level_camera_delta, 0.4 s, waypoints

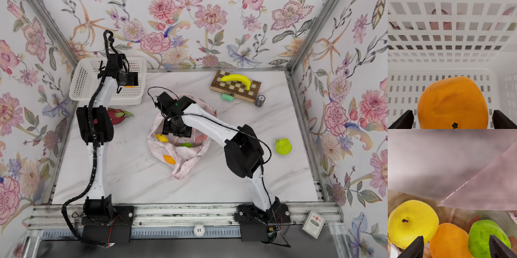R -80 831 406, -15 98 12, 98 16 -7, 68. L -346 880 740, -1 79 62, 100 0 2, 85. Camera 931, -1 89 46, 100 1 0

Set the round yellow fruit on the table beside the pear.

R485510495491499525520 L500430480501500500501
